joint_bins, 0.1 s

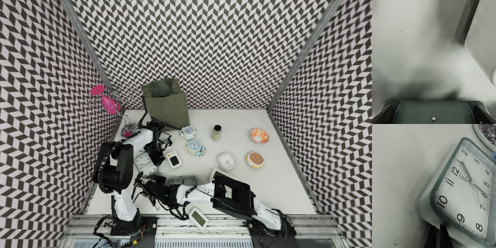R joints 77 136 89 8 27 -16, 201 259 24, 59 56 -58, 81 -35 48, 2. L joints -11 108 71 -56 -3 41, 317 251 33, -6 7 -100, -80 -61 0, 84. Camera -42 65 794, 63 1 -78, 0 -100 -1

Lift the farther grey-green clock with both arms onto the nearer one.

128 126 128 126 128 128 6 127 127 130 125 128 125 190
